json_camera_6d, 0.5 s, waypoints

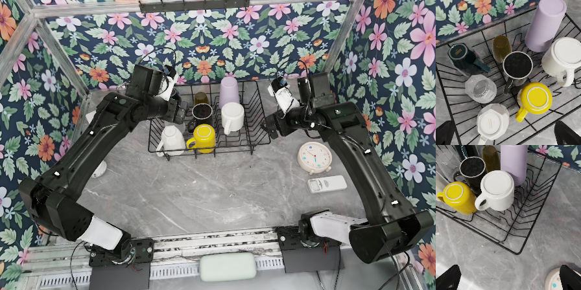R 176 -80 754, -35 -8 93, 84 -46 27, 95. L -142 -123 788, 28 -17 94, 92 33 -21, 95. Camera 885, -2 -53 -85
{"right": {"position": [0.176, -0.080, 0.754], "rotation": [-0.411, -0.881, -0.232, 0.842, -0.465, 0.274], "gripper": 0.095}, "left": {"position": [-0.142, -0.123, 0.788], "rotation": [0.272, -0.929, -0.250, 0.921, 0.326, -0.211], "gripper": 0.095}}

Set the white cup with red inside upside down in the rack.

{"right": {"position": [0.176, -0.080, 0.754], "rotation": [-0.411, -0.882, -0.232, 0.842, -0.465, 0.274], "gripper": 0.095}, "left": {"position": [-0.240, -0.046, 0.744], "rotation": [0.289, -0.935, -0.205, 0.918, 0.331, -0.218], "gripper": 0.095}}
